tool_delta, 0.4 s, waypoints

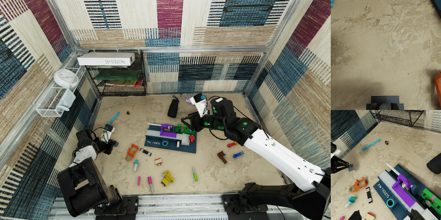R 93 560 408, -71 48 51, 69 33 65, 52. L -308 787 408, 28 72 64, 92 0 -40, 13. Camera 863, -1 78 63, 100 1 0

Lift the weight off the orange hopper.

R500500500499500500501 L490499508500504502495
